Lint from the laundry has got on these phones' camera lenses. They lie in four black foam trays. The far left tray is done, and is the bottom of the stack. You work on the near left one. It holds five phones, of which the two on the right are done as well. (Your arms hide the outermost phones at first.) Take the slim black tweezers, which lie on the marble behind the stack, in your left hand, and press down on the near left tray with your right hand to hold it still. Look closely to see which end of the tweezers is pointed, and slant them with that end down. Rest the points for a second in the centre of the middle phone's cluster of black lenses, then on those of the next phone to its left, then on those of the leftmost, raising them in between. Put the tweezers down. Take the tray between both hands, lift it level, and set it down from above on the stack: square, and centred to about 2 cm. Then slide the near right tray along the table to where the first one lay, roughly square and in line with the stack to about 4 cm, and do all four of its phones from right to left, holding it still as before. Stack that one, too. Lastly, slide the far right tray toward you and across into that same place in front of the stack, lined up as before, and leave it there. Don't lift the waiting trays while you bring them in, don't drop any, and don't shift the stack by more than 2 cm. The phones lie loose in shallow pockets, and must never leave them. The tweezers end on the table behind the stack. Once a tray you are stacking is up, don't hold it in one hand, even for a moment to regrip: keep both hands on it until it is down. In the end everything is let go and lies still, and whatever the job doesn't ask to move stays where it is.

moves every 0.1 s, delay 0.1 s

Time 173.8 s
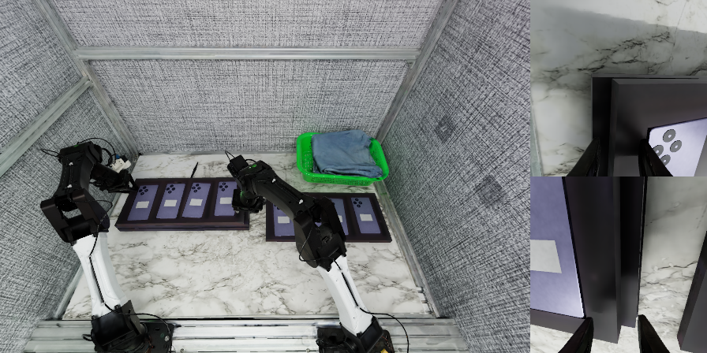C550 R479684359477597509597523500038 L365688386527595519596472507036

R486489501501497509500 L502481504506503499500
R487490502501497508500 L502486504505502498500
R490491501501498507500 L503494503503501498500
R493492501500499505500 L503500501
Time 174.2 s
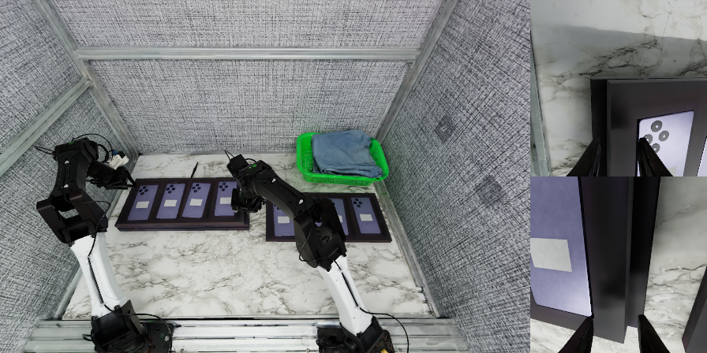C550 R476683359473596508596527502038 L364683387527594523596472503036

R497493501500500503500 L502501500
R499494501
R500496500
R500497500
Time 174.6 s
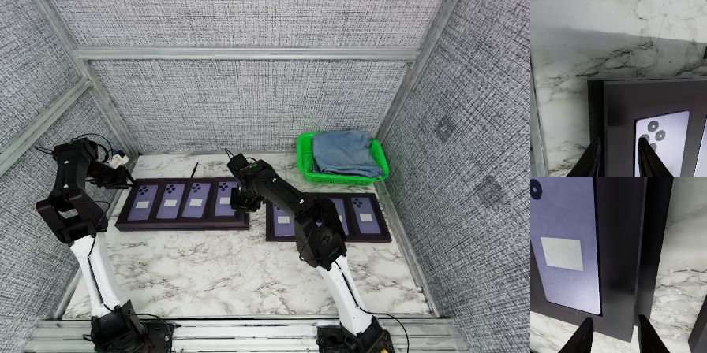C550 R475682360469595508595530503038 L365682387528593524596471503036

R501497500
R501497500
R501498500
hold
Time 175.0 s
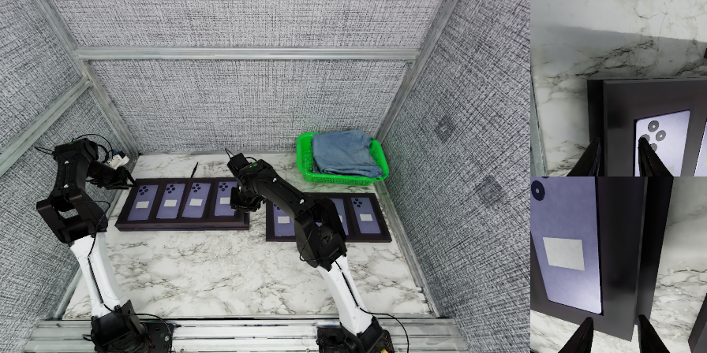C550 R475681360469595508595531503038 L365683387528593523595470503036

hold
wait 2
R501487499 L500486500503500500500
R501473499 L500472500506500500500
R512462499 L509458498506500500500
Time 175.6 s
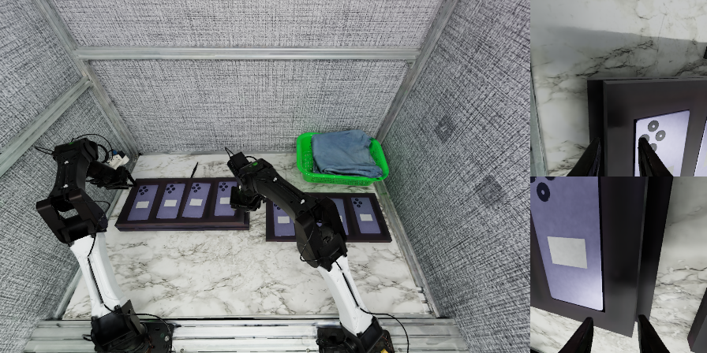C550 R475679360469595509595531503038 L365682387528593524595470503036

R526462496 L517449497505500500500
R543481490495500495500 L532463493499501499500
R550493490495500494500 L542480491493500499500
R550503489495498495500 L552494489488501499500
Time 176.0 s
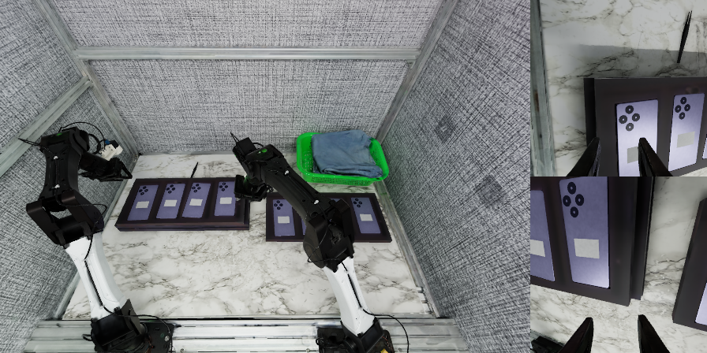C550 R482665361468594512595532502038 L369667386526592530596472501036

R536511488494497495500 L540503490488500499500
R533513490495497496500 L534507488490498500500
R534513490495496497500 L532508486492497501500
R541513488495497497500 L535506486493497503500
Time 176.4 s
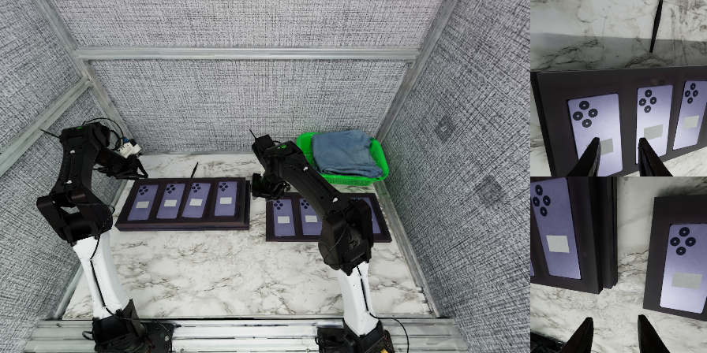C550 R495664360472595509596528500038 L384667384530593520595470500036

R532509493497497499500 L527499497499498504500
R532508494498497499500 L531499501500499504500
R532509493498496499500 L531503499499498503500
R538511491496496498500 L535506496497497503500
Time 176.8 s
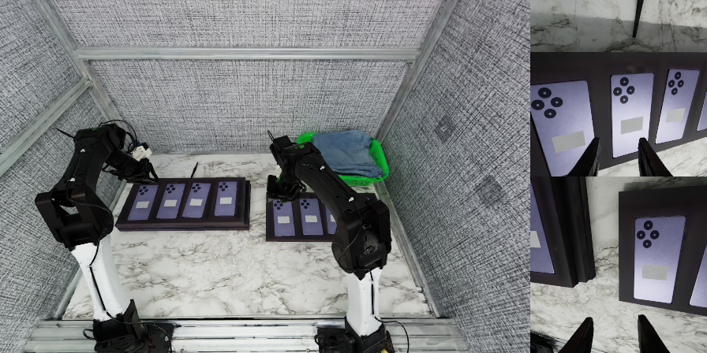C550 R508664358474596508596526499038 L396666380529594517596471501036

R530510493497497499500 L527505497498497503500
R532510493496497499500 L530504498498498503500
R534512489496496498500 L531504497498498503500
R539512488495496498500 L536504495498497504500
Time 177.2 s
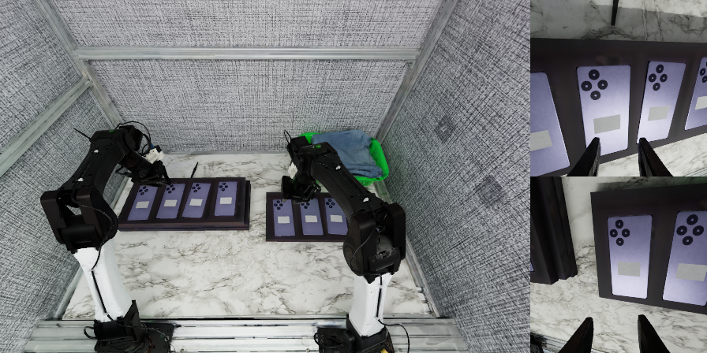C550 R519665358475597508597525499038 L407667378528595514596471501036

R531511488495496498500 L528504496498497504500
R532510489495496499500 L531503497498498503500
R533511487495496498500 L531504497498497503500
R539512485494496498500 L535506494497497503500
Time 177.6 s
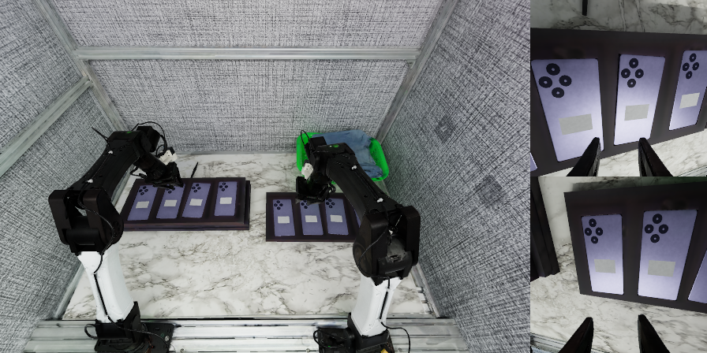C550 R531665358477597507597523499038 L419667376527595512596472501036

R532511487494497499500 L528505495497497503500
R533511487494497498500 L530504495498498503500
R534512486494496498500 L531504495498497504500
R539513484493496498500 L536504494497497504500
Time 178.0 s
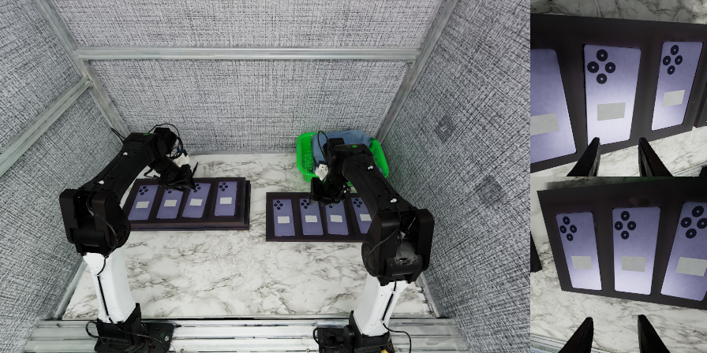C550 R543665357478597506598522498038 L431668373527596509596473501036

R532512486494496498500 L529504495498497504500
R533511486494496498500 L531504495498498503500
R534511485494496498500 L531504496498497503500
R539512484493496498500 L536505496497497504500
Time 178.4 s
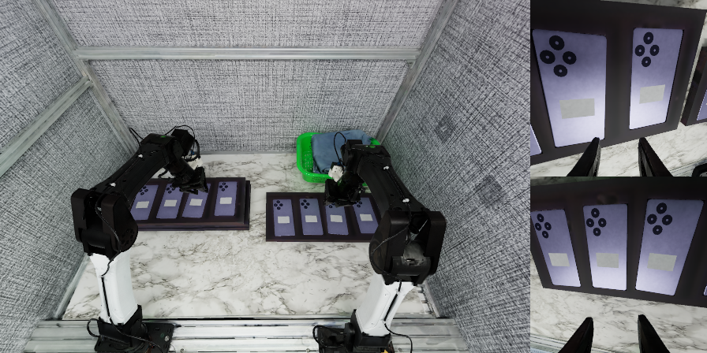C550 R555666356480598506598520498038 L443668370526596507597474501036

R532511485493496498500 L529505498498497504500
R532512486493496498500 L532506499497497504500
R533512487493496498500 L532513497495497504500
R538512488493496498500 L536516496494497505500
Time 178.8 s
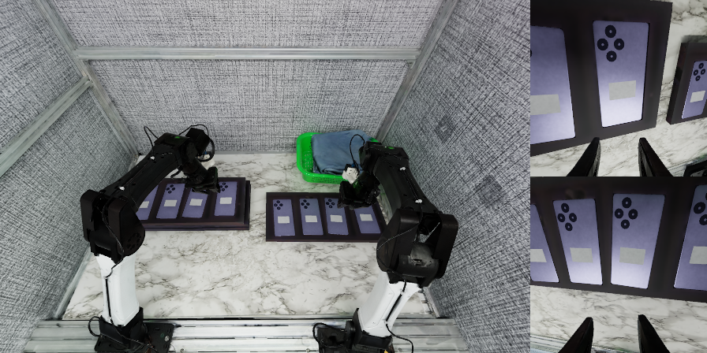C550 R567666354482598504598518498038 L454665369527596508596473500036

R532512491494497499500 L528519496494497505500
R533514491493496499500 L530520494493497505500
R533517491492496500500 L531520494493497506500
R538518490491496500500 L536519495493497506500
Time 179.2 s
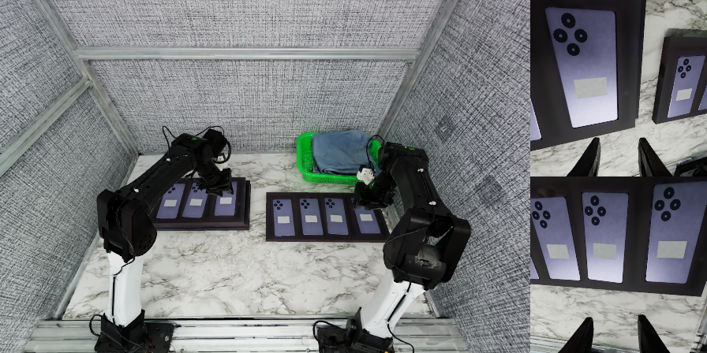C550 R579665352485599505599515497038 L466665367527596506596473500036

R531518491491496500500 L528519494494497506500
R531518490491496500500 L529520491493498506500
R532517490491496500500 L529520490493497507500
R537518489491496501500 L535520493494497507500
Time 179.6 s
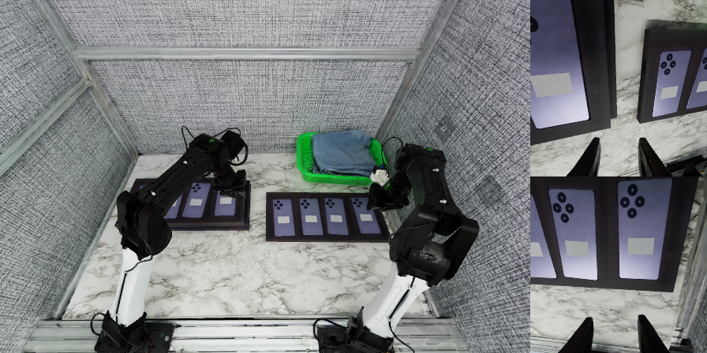C550 R591665352487599504599513497038 L478665365527596504596473500036

R530518489491497501500 L526522493494497507500
R530522488491497501500 L527527488496498508500
R529525489491496502500 L526530488499497508500
R534528490491496502500 L532531491502497508500
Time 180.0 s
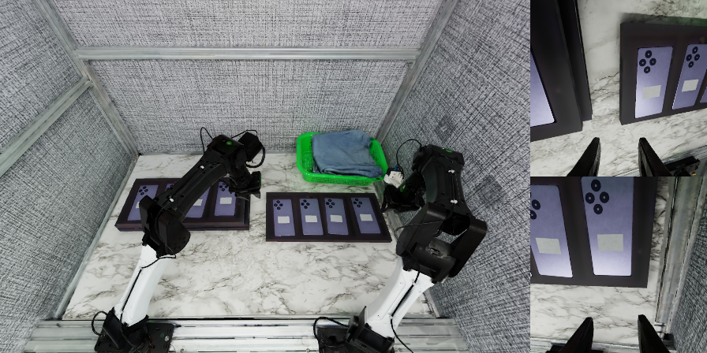C550 R603666350490599502599510497038 L490666363526596503597474499036

R524526491492497502500 L524529496502497507500
R515537490492497502500 L517542501498497506500
R506547492492496501500 L509553505495497506500
R502554495492496501500 L505558508494496506500
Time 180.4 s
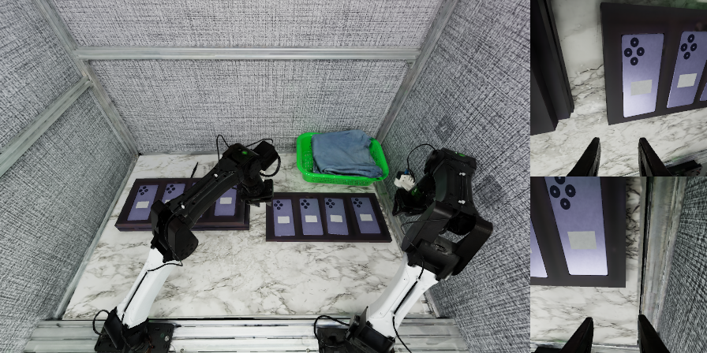C550 R612670349492600500600508497038 L499669358524597504597476498036

R502556495493497501500 L503562505492497506500
R502552497494498502500 L502558503492498505500
R501548497495498502500 L501551502493498504500
R500544497495498502500 L500545502494499504500
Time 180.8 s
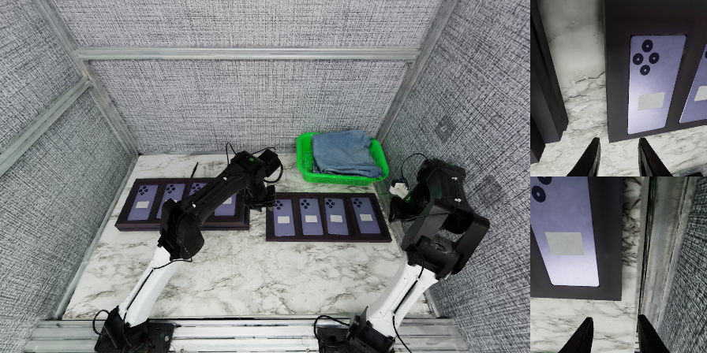C550 R614680349493600498600507498038 L500681359522598500598478501036

R498541495494498503500 L499541501495498504500
R497535494494499503500 L498537501495498504500
R495534493494499504500 L497535501496498504500
R494533491493499505500 L497534501496499504500
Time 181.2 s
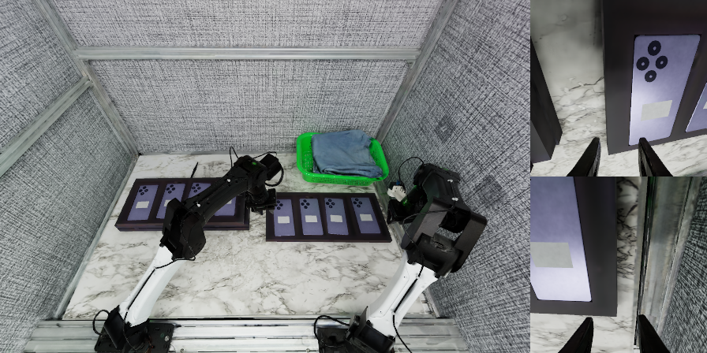C550 R615685350494600500600506499038 L501685360522598498598478501036

R494533491493499505500 L496536500496499504500
R494534491493499506500 L496535501496499504500
R493534490493499506500 L496536500496499504500
R492532489493499506500 L496531501497499504500
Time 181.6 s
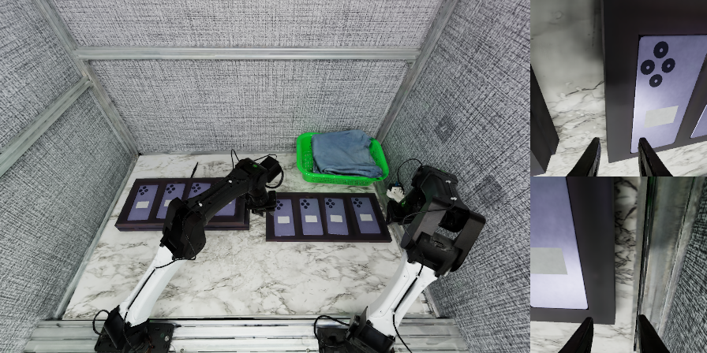C550 R615688351494600500600506499038 L501689360522597497598478501036

R492528489493499506500 L496530500497499504500
R492526489493499506500 L496526500497499504500
R492525489493499506500 L496524500497499504500
R492525489493499506500 L495523499497499504500
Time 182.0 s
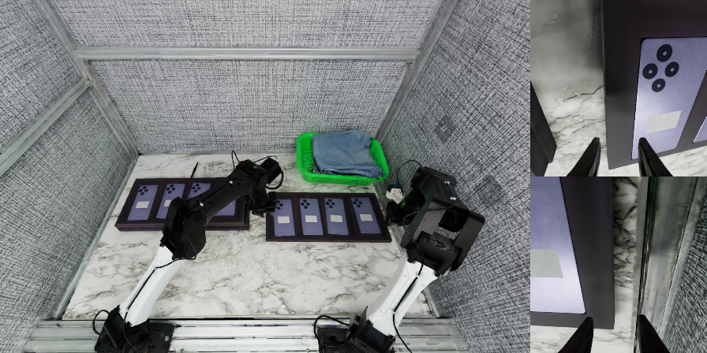C550 R615689350494600499600506499038 L502690360522597498597478501036

R492524489493499506500 L495523499497499504500
R492521490494499505500 L495522499497499504500
R493512493496499504500 L496518499497499504500
R496503498 L497510500499499503500
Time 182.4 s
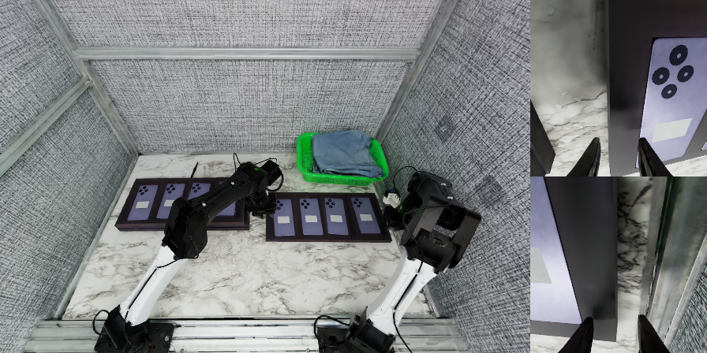C550 R614695348490599494600510499039 L501695360521598496598479502036

R498498501
R499498500 L500493502
L500493502
L500493501
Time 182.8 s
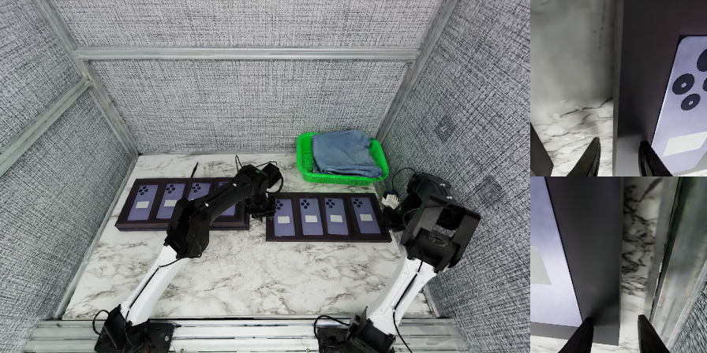C550 R613696348489599493599511500039 L501698359519598494598481503036

L500494501
L500496500
R501499501 L500496500
R501499502 L501496500
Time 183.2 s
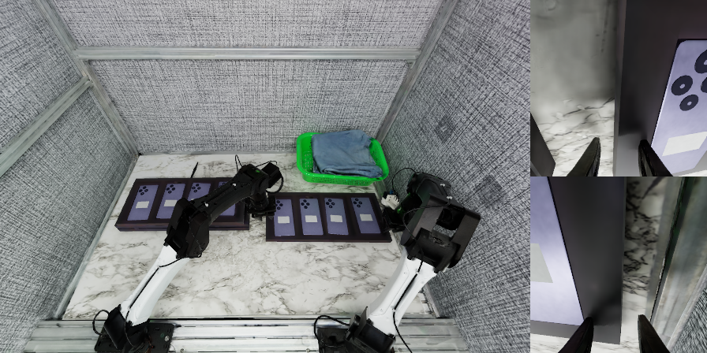C550 R613696347489599493599511500039 L500697360518598495598482503036

R501499502 L501496500
R501499502 L501496500
L501496500
L501496500
L501496500
L501496500
L501496500
L501496500
L501496500
R501504501501501499500 L501495501
R503508502 L502494501
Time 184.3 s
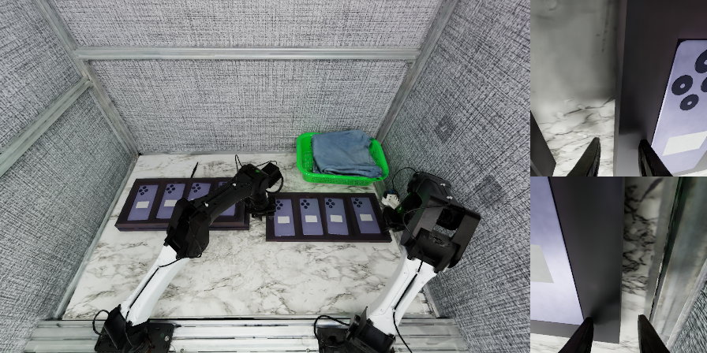C550 R613695348489599493599511500039 L500697360518598495598482503036

R502510501 L502495501
R500511499 L501498501
R499510497 L500507500
R498509495498501501500 L501511500
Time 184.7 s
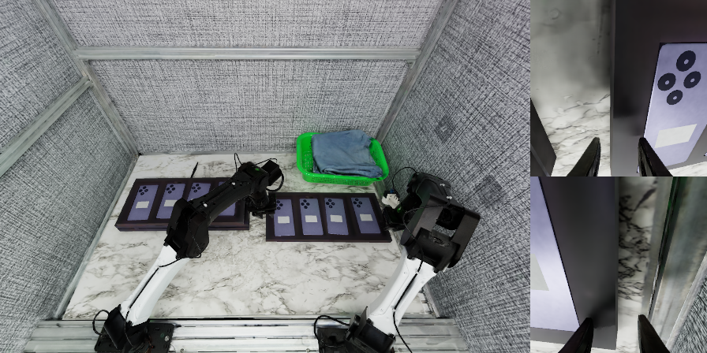C550 R614696349490599495600510500039 L501695360520598496598481503036

R498508496 L501512501499500500500
R498508496 L500515500
R499506496 L500518499
R499506496 L499518498498500501500
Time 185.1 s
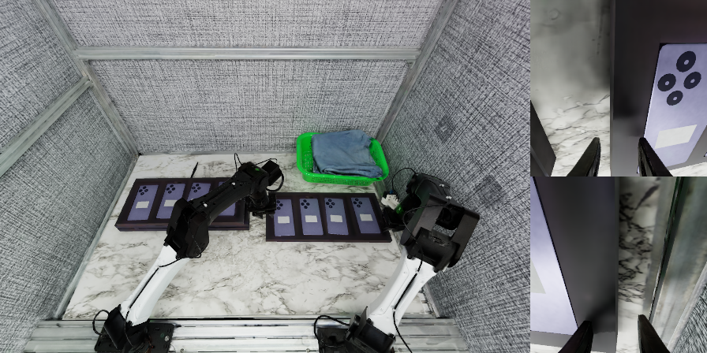C550 R614697349490599494599510500039 L501696360519598496598481503036

R499506496 L500513500
R499506496 L502509501
R499506496 L502509501
R499506496 L501509501
R499506496 L501509501
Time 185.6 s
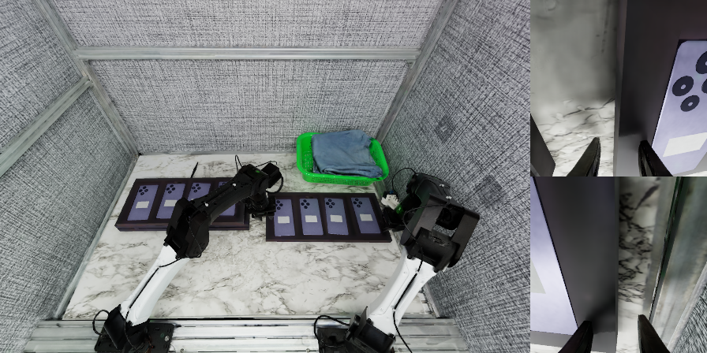C550 R614697349490599494599510500039 L500698360519598495598482503036

R499506496 L501509500
R499505496 L501509500
R499505496 L500509500
R499505496 L500509499
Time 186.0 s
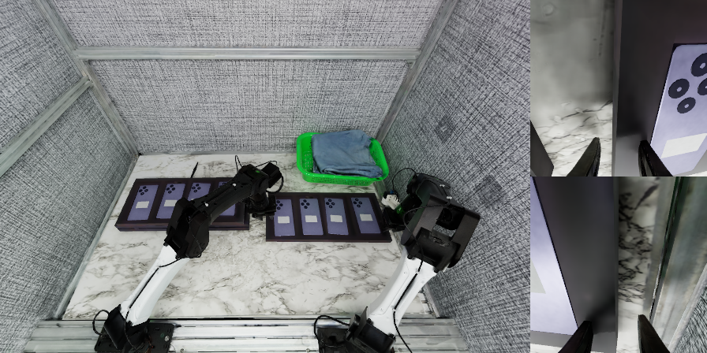C550 R614697349489599495599511499039 L501698360519598496598481503036

R499505496 L499509498
R499505496 L499508498
R499505496 L498508498
R499505496 L498507498
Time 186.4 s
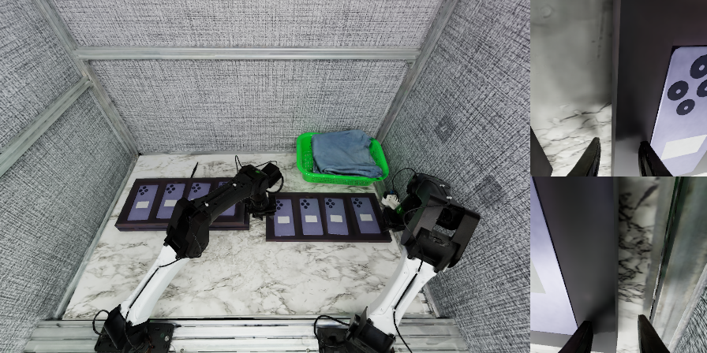C550 R614697349489599495599511499039 L501698361520598496598481503036

R499505496 L498507498
R493503496498500502500 L503504498
R488500496498499505500 L507501498499500499500
R484500495498499506500 L512499498499501497500
R481500494497499508500 L514498499500501496500
R482500493497499508500 L514497499500501496500
R480500493497499508500 L514497499501501495500
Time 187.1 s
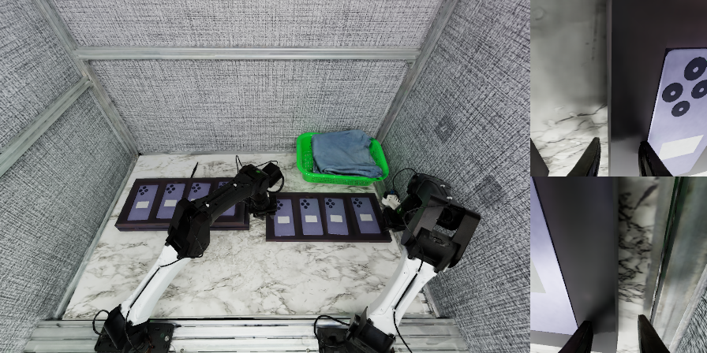C550 R614697348488599495599512499039 L502698361521598496598479503036

R478500492496499509500 L515496499501501495500
R478500492496499509500 L516496498500502494500
R476499492496499509500 L518494498501502494500
R476499492496498509500 L521493498501502492500
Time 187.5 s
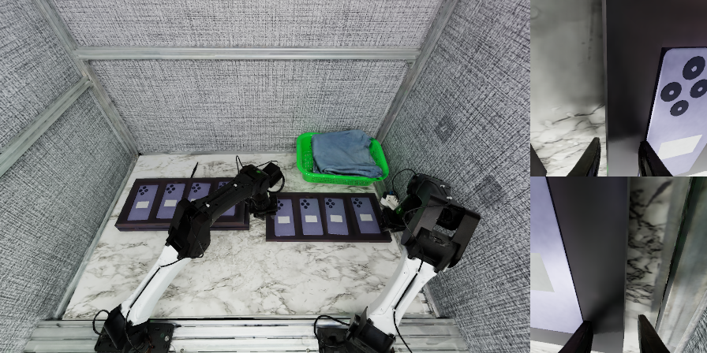C550 R612697348485599495599515498039 L502698361521598496598479503036

R477499492496498508500 L522493498501502492500
R477499492496498508500 L521493498501502492500
R477499492496498508500 L520493498501502493500
R477499492496498508500 L520493498501502493500
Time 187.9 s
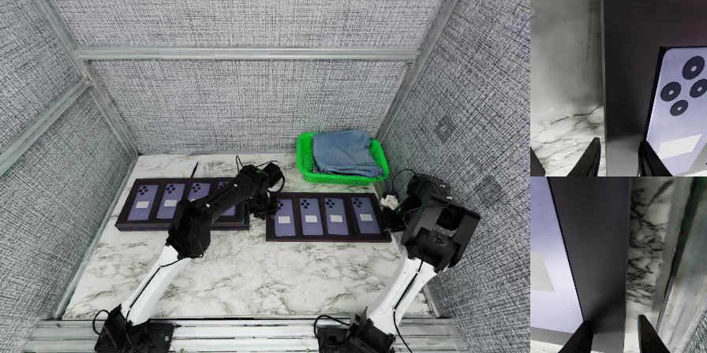C550 R612697348485599495599515498039 L503698361521598496598479503036

R477499492496498508500 L520493498501502493500
R477499492496498508500 L520493498501502493500
R477499492496498508500 L520493498501503493500
R477499492496498508500 L520494499501503493500
R477499492496498508500 L519494499501503493500
R477499492496498508500 L519494499502503493500
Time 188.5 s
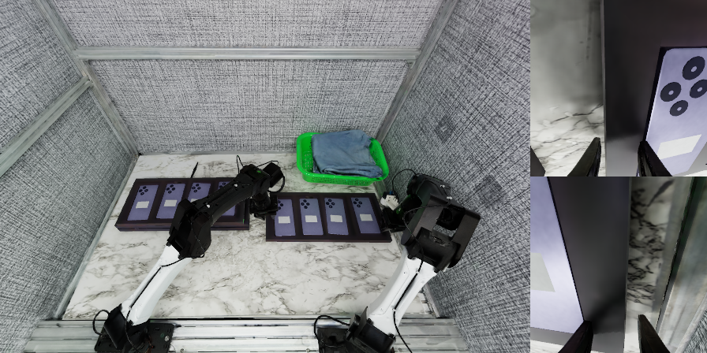C550 R612697348485599495599515498039 L503698361521598495598479503035

R477499492496498508500 L519494499502503493500
R477499492496498508500 L519494499502503492500
R466497490495498514500 L521499497501503493500
R454494489494498519500 L523505495500503493500
R449493488493498521500 L529501496501504491500
R446492487493498522500 L536497496502505488500
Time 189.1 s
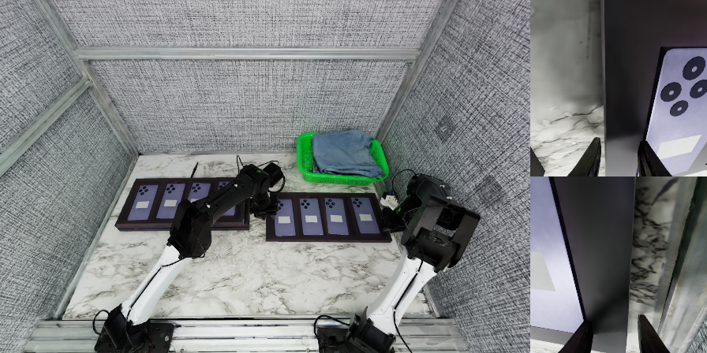C550 R611698348484599495599516498039 L503698361521598495598479503035

R447492487493498522500 L535497496502505488500
R447492487493498521500 L535497496502505488500
R447494487493498521500 L533502495502505489500
R447496486492498522500 L531507494501505490500
R452501486493498520500 L522516492499504495500
R457505486494498517500 L513525490498503499500
R464507487496498515500 L503531488498502503500
R471510488497498512500 L493536486497501507500
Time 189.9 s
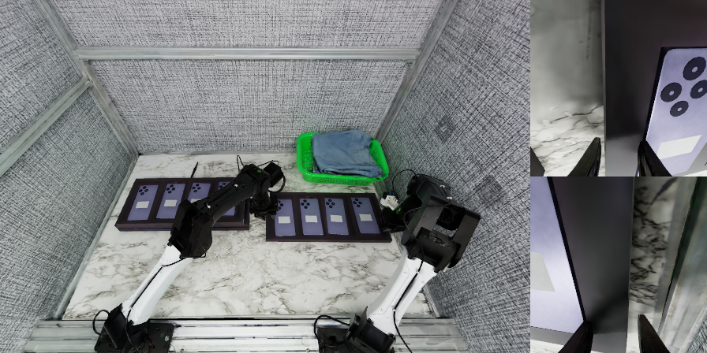C550 R612698348484599495599516497038 L503698361521598495598480504035

R474509488499498509500 L488537485498500509500
R478510489500499507500 L482538484498500512500
R479510489500499507500 L480539483498499513500
R480510489500499507500 L478539482498499515500
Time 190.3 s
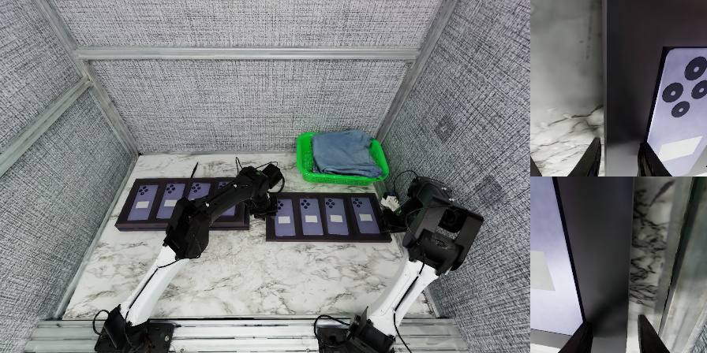C550 R612698348484599501599516498038 L503698361522597498597478504035

R479511488500499507500 L479539481498499515500
R479511488500499507500 L479539482498499515500
R481510489498499507500 L478538482497499515500
R482510489496499506500 L477537483496499515500
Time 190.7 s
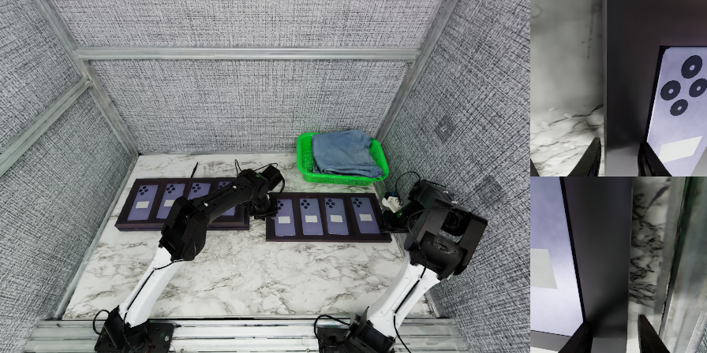C550 R612698348485599507599516498038 L503698361522597503597478503035

R483509490496499506480 L477536483495499515483
R485509491496499505480 L476536484494499515483
R490507494497499503489 L474533486494499516489
R493505495497499502489 L474530487495498517489
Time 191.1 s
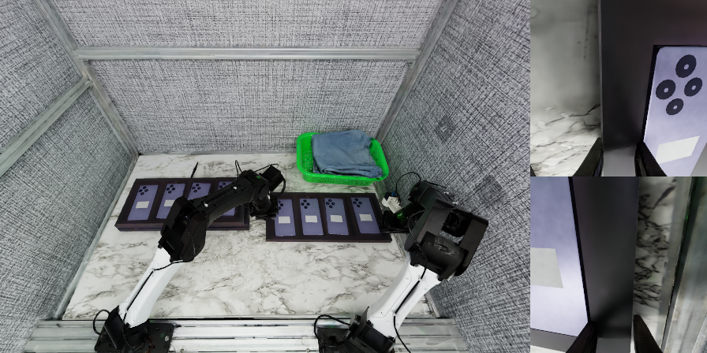C550 R611698348482598508598518498030 L503698361522597504597477503030

R495502497499499501489 L475525490496498517489
R497499499500499500490 L477520493497498517490
R498494502501499500490 L478513496499498515490
R500490504503499499490 L480507499500498513490
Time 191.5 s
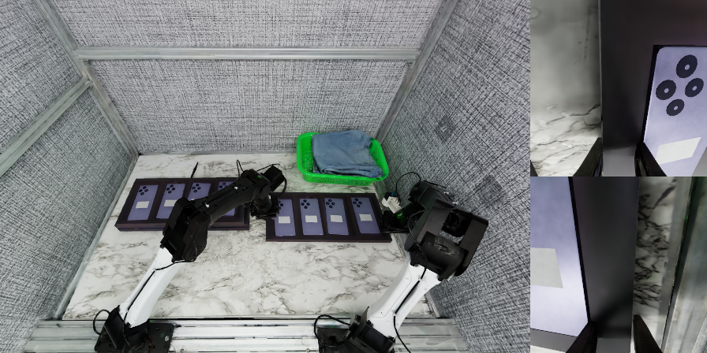C550 R611698348482598508598518498030 L503698361520598504598480503029

R501492503502499498490 L483505499501498510490
R501494502 L485503499502498509490
R501495501501499498490 L487502500502498507490
R501497501 L489500500502498507490
